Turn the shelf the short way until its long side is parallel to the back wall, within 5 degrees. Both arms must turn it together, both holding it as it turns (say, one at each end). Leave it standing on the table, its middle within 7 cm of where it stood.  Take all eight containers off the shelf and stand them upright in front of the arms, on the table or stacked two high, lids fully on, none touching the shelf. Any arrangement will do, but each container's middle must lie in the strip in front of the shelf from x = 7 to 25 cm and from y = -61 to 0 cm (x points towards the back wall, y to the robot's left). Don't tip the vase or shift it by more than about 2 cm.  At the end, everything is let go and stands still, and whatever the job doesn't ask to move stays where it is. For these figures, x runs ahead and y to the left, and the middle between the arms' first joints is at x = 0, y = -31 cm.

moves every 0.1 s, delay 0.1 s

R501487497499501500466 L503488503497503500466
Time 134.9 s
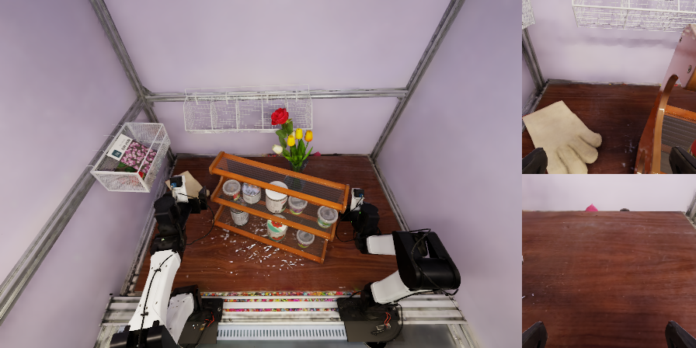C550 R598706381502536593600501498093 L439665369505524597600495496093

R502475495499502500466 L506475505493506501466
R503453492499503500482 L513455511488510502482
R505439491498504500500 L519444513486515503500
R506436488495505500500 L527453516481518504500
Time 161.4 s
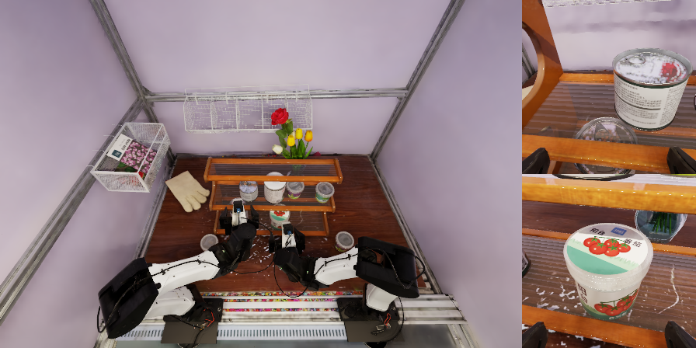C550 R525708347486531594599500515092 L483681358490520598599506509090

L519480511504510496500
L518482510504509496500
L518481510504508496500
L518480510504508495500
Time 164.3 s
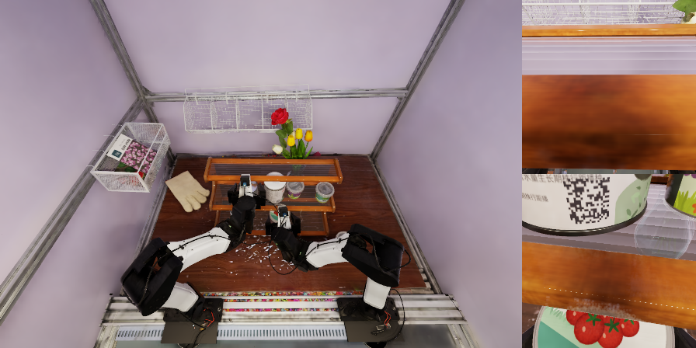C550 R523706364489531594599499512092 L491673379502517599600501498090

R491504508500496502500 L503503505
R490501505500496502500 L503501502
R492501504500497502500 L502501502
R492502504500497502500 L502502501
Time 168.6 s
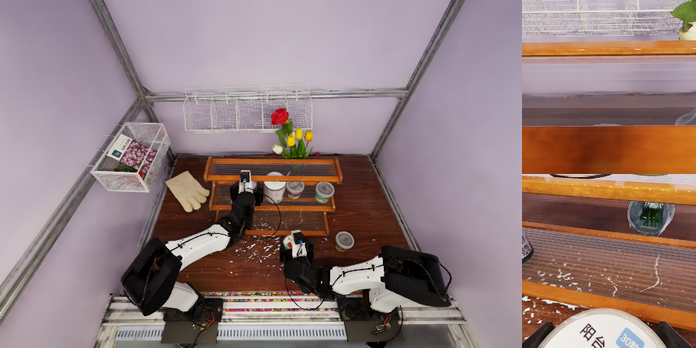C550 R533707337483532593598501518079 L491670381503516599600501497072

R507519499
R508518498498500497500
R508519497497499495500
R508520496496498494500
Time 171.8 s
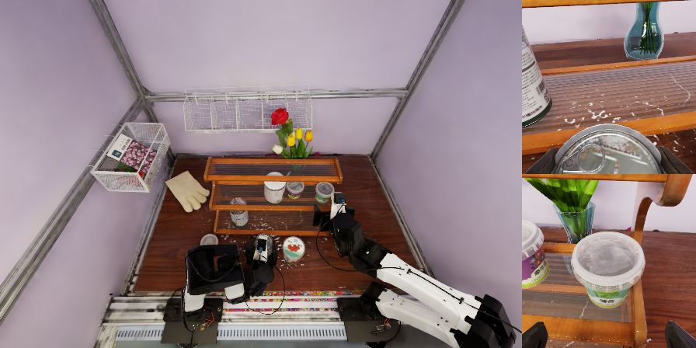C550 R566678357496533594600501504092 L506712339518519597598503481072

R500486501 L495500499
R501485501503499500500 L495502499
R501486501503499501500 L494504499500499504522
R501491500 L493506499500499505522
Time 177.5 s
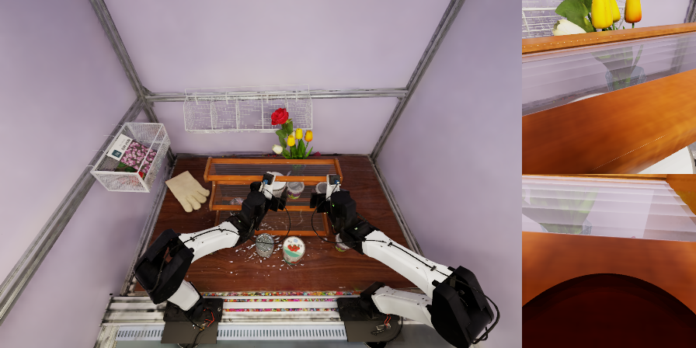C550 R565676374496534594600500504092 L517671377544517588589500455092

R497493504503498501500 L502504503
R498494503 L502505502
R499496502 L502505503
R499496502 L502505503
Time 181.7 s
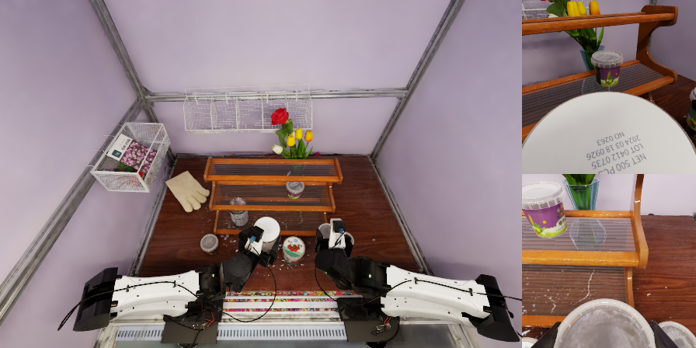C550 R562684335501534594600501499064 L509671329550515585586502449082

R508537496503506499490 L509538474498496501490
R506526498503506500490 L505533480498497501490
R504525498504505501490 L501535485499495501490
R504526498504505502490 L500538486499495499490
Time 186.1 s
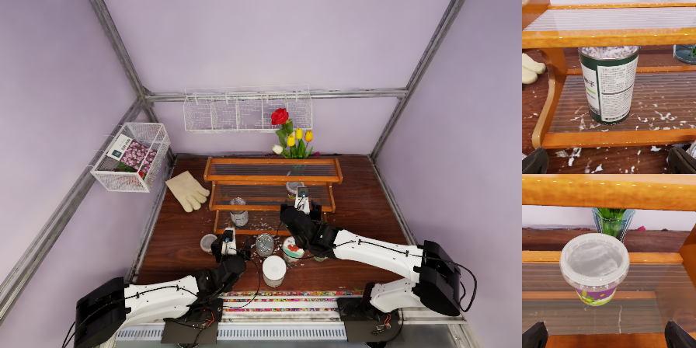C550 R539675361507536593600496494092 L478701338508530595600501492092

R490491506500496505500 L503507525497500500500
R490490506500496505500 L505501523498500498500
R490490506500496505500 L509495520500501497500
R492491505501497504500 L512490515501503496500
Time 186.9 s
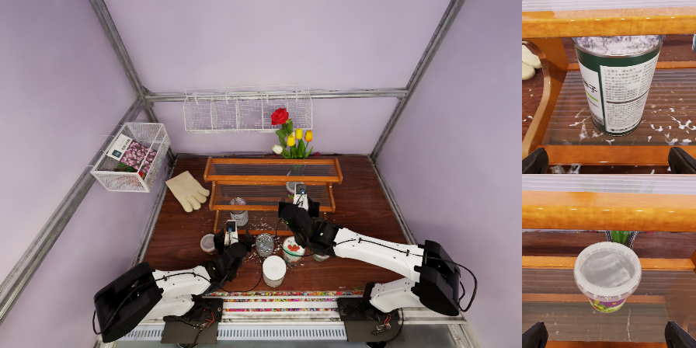C550 R537673362502536593600500498092 L477707347502536593600503497092

L507494513
L508494513501501498500
L508495510
L507495508
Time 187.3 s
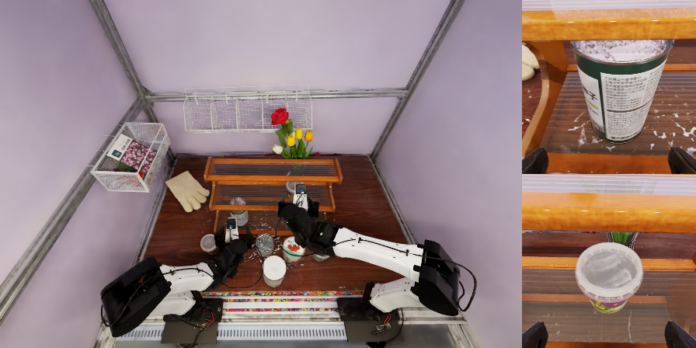C550 R536673362502536593600500498092 L477707350500537593600502499092

L507493506
L506493506
L506494505
L506494505
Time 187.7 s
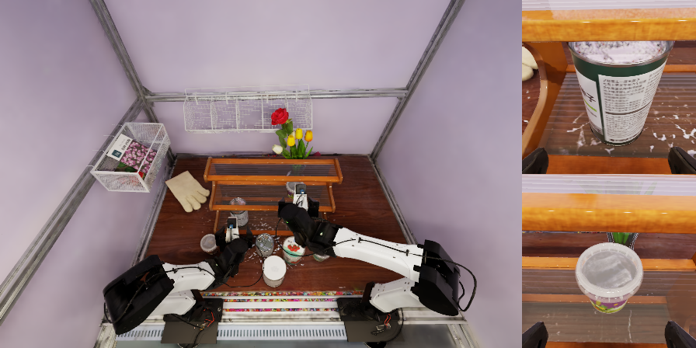C550 R536673362502536593600500498092 L477707350500537593600502499092

L505495504
L504497502
hold
hold
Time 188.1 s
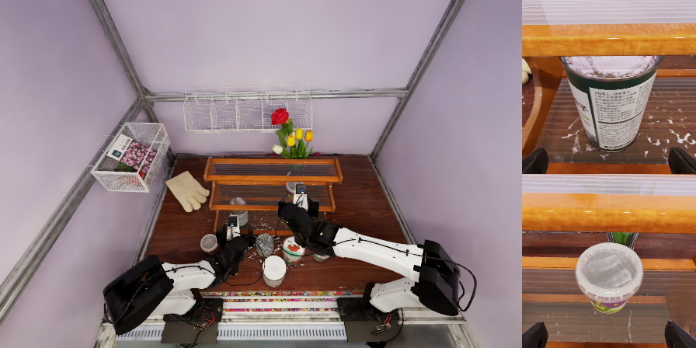C550 R536673362502536593600500498092 L479706351502536593600501497092

hold
hold
R500498511 L501500510
R499496521 L503499521
R497497530 L504499529
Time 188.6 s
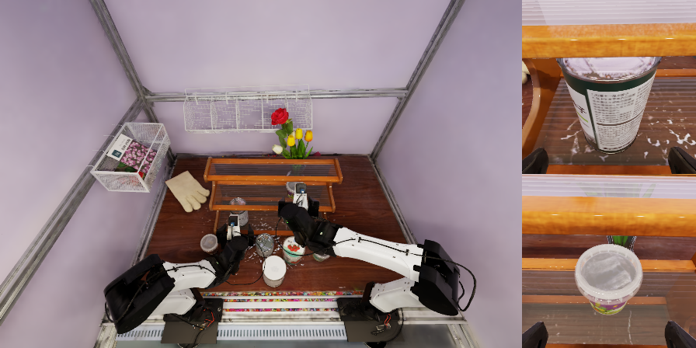C550 R537673364503535593600500496092 L479706353502536593600502498092

R494500532 L506498531
R493502530499496500500 L506497529
R493502528499496500500 L506497527
R492501519499495500500 L505496518501503499500
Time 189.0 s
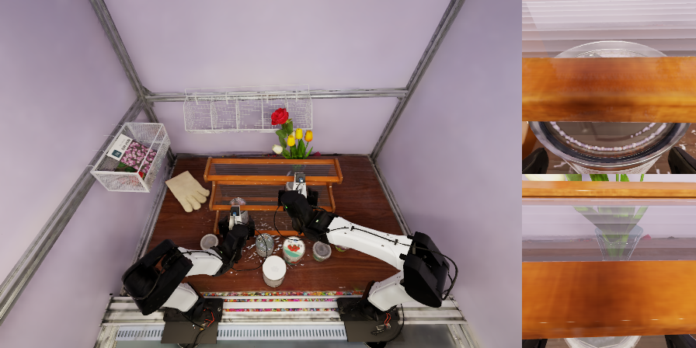C550 R538672374507535593600499493092 L479707363500537593600502499092

R493503516499495501500 L504499515
R495505514499495501500 L502502513
R497505513499496501500 L500504512
R495504509499496500500 L501502508
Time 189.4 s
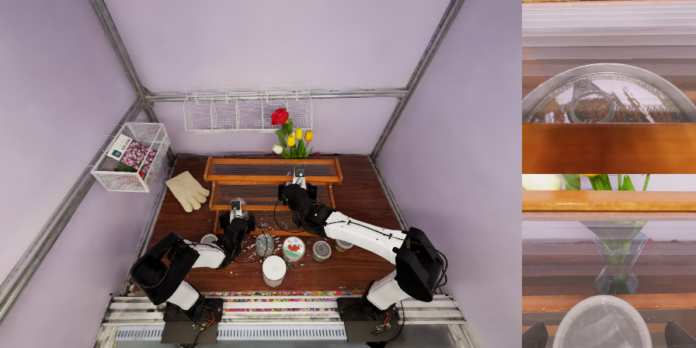C550 R538672379506536593600500494092 L480707368501537593600502498092

R493502504500496500500 L502498504
R493501502500496501500 L502498502
R494502501500497501500 L501499500
R495503501499497501500
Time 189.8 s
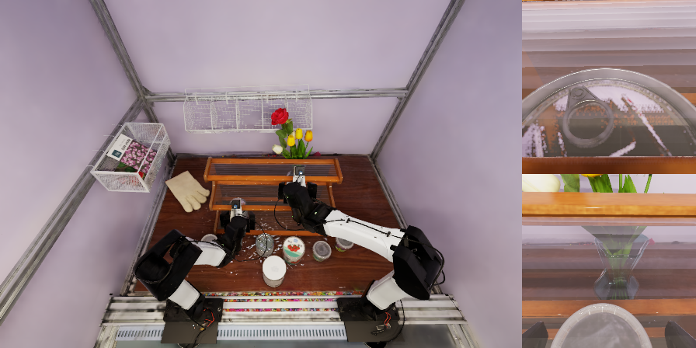C550 R538673381505535593600500495092 L480707370502537593600502497092

R495503501
R496503500499498500464 L500500500500500499471
R497502500499498500464 L500501500500500499471
R499501500500499500480 L500501500500500500484
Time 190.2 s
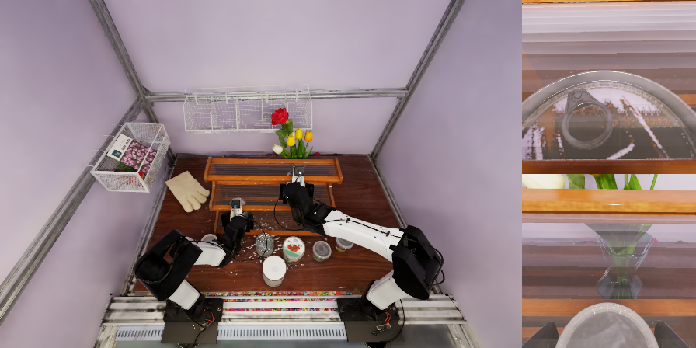C550 R537673381503536593600500497070 L480707370503537593600501497076

R499500500500500500492 L500501499500499500492
R500500500500500500492 L500501499500499500492
R500500500500500500492 L500501499500499500492
R500497500 L499500499499499500490
R500494499 L499500499498499500490
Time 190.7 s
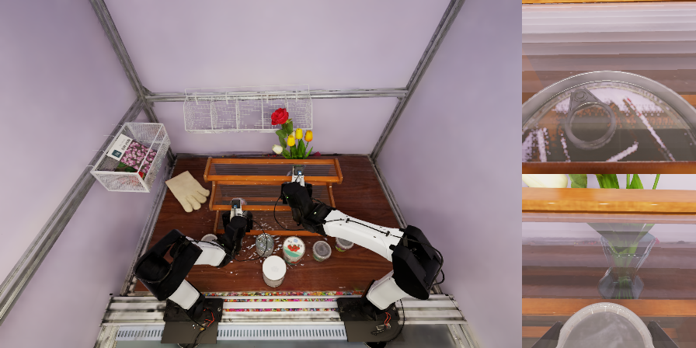C550 R537673381503536593600500497064 L480707370503537593600501497072

R500491499 L499500499497499500490
R501488499 L499500499496499500490
R501487498 L499499498495500500490
R502489497 L499500498496500500490
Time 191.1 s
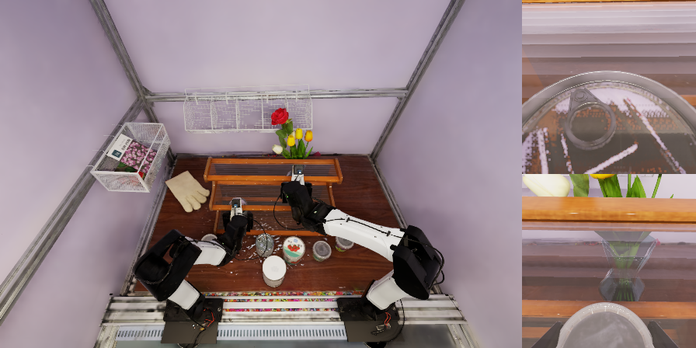C550 R536672381502536593600500498064 L480707370502538592600501497072

R502492497 L499499496495501500490
R502493497 L500499496494501500490
R502493497 L500499496494501500490
R502492498 L500499497496500499490
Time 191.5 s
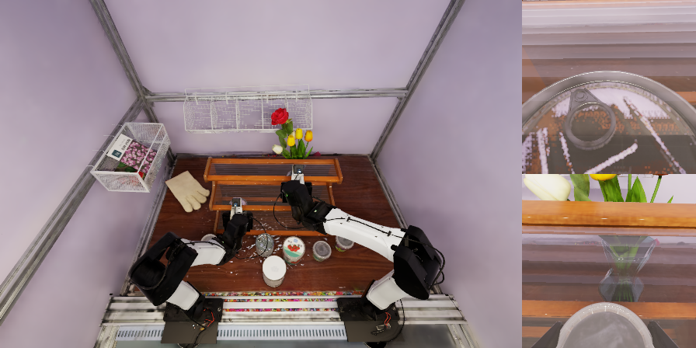C550 R536672381502537593600499498064 L480707369502541591600502497072

R502492498 L500499498497500499490
R502492498
R502492498
R502493498
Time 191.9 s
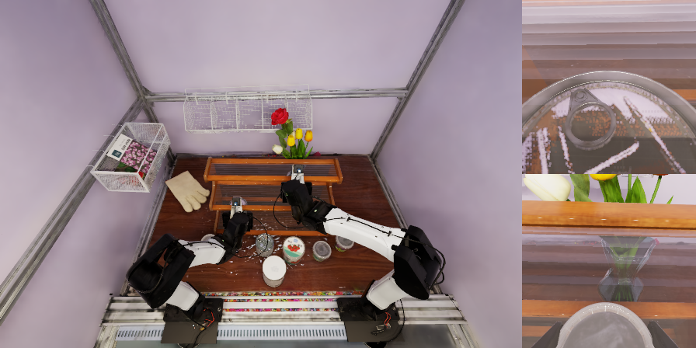C550 R536672381502537593600499498064 L480707369501543590600502498072

R502493499
R502495500
R502498500
hold
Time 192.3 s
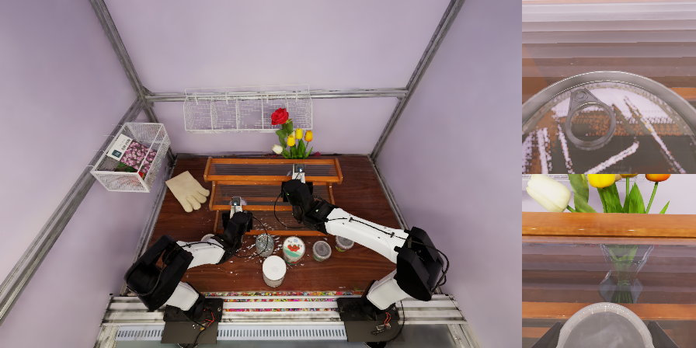C550 R537670381502537593600500498064 L480707369501545589600501498072

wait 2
R501500487 L500500495
R501499474 L500501489499500500490
R501499461 L500501485
R501502454 L499501483499500500490
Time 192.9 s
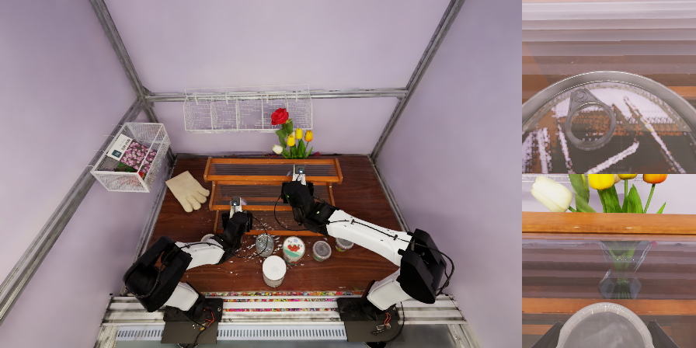C550 R537668377502535593600500498064 L480706368502546589600501497072

R503508453 L499501483499500500490
R505514468497502497490 L497501488
R507516468497501496490 L497501488
R509516464497500496490 L497500486500498501490
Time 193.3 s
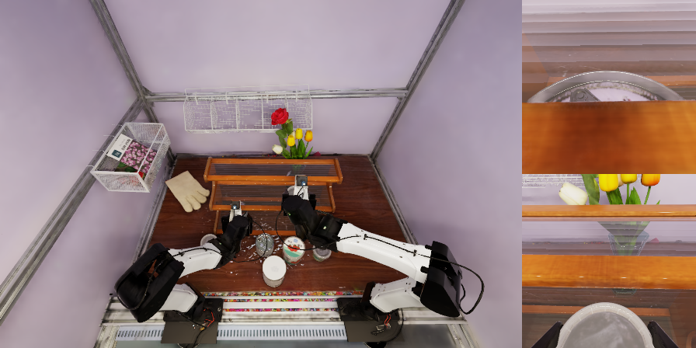C550 R535665365499534594600503500064 L480706364504547588600500496072

R508515455497498496490 L497499483499498501490
R507512465498499497490 L496500486
R511512467498499497490 L494499486500497501490
R513516465498497495490 L494499484500496501490
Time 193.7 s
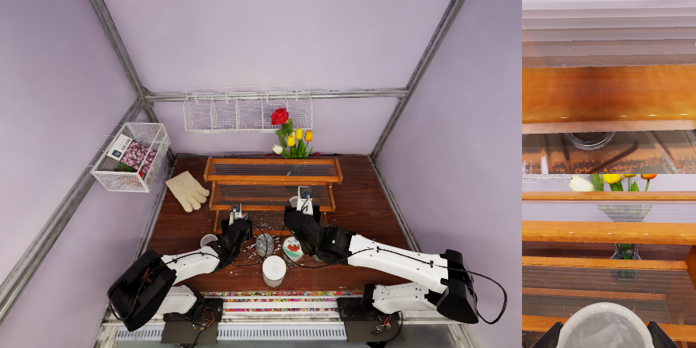C550 R536664352496534594600504503064 L481706359505550587600500494072

R513517456497495495490 L495497481500497501490
R511514467498496495490 L494498486500497501490
R512514468498497495490 L492498482502496502490
R514518466498496494490 L492497476504496502490
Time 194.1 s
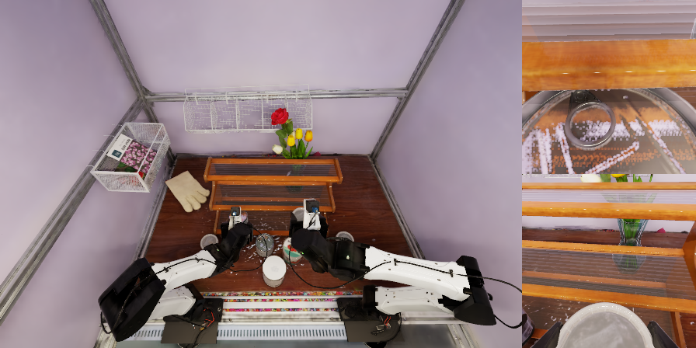C550 R537664341489534593599505510064 L481705355506551586600500494072

R514519457498494493490 L493494470505496502490
R514517469499496493490 L491494478505495501490
R516521471499497493490 L488497481508493501490
R516528470500496492490 L487502479510492502490
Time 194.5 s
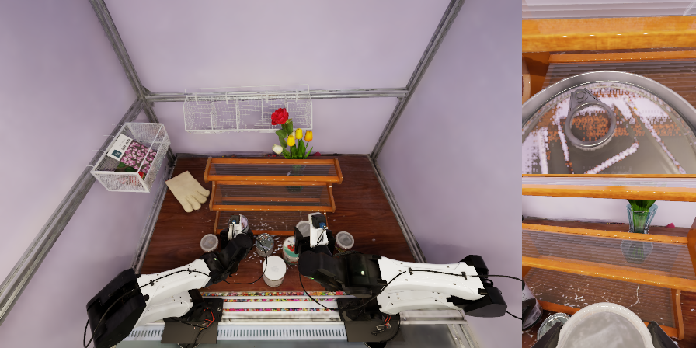C550 R539665329481535592598506518064 L482704346507549587600499492072

R516532462500493493490 L488503474513492502490
R515526474501496493490 L490497483512492501490
R515531482501498494490 L488500494510491500490
R514538486502498494490 L487506500508491499490
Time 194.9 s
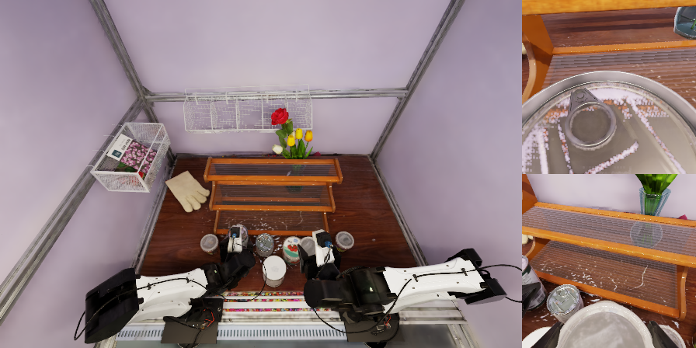C550 R540670318472537589596505528064 L482706338507544589600502491072

R513545483503496494490 L489514500507492500490
R511548487503495495490 L492513500507494499490
R510547494503496497490 L495507502507495497490
R508545498503497498490 L497502503507496496490
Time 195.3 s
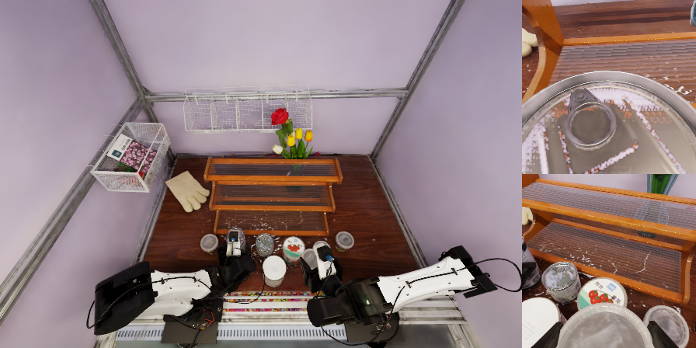C550 R543683312469538587594502533064 L479712338501542591600505496072

R503544499502496499490 L496501502505496498490
R500545499502495499490 L496501500504497499490
R499543499502495498490 L495501499503498500490
R499542499502494499490 L494501499503498501490
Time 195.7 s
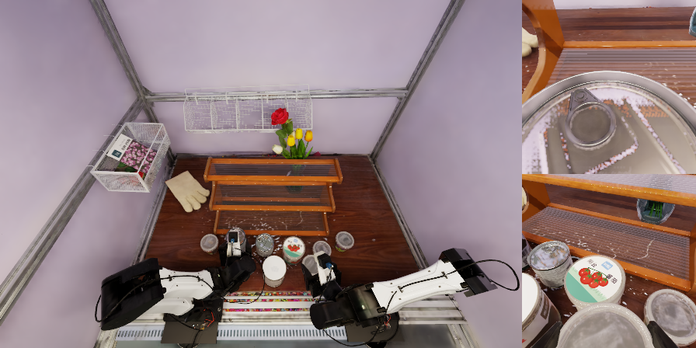C550 R545697312466538586593502536064 L479712338501539592600501498072

R497542498501494499490 L495501499503498501490
R499538499501495498490 L495501499502498501521
R498531498500497498490 L495501499502498502521
R498519498 L496487496501499502515
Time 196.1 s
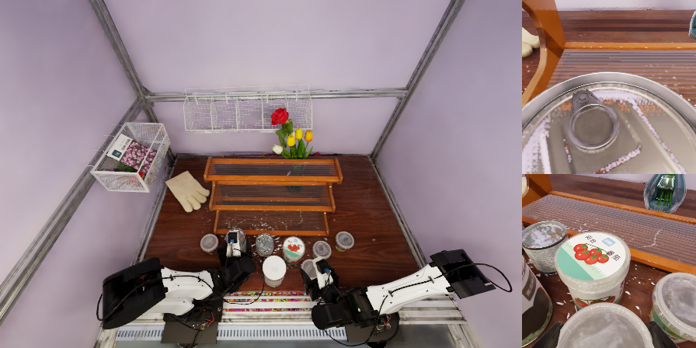C550 R546707312462536585592502540064 L479712338501538592600500498077

R500513499 L499474493
R503510500 L500461490
R505512500500498496490 L500456490
R507513500500498494490 L495462487497498506500
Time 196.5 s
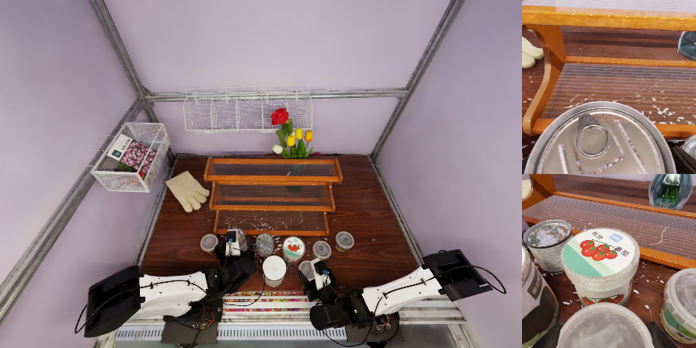C550 R543709312461535585591505540064 L481702337503534594600495498092

R507513500500499494490 L491477489496498509500
R506510501500499494527 L489476491496498509500
R504507500500499496527 L488471492497498508500
R503504500500500497519 L491462493498499505500
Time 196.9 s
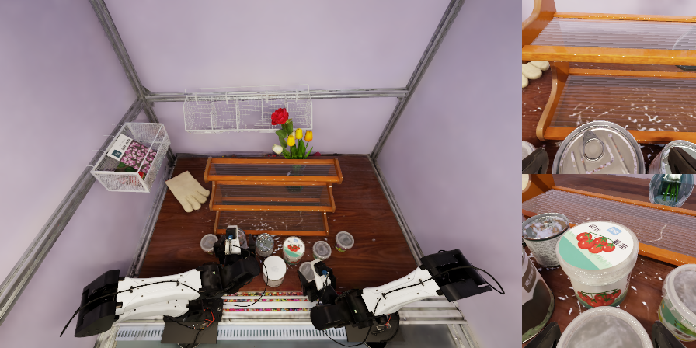C550 R544711312461536585591502541072 L481693334502535594600497499092

R503495495 L492462495499499504500
R504486491 L490468497499499505500
R503471486 L490482497498499506500
R505463486 L492491498498499505500
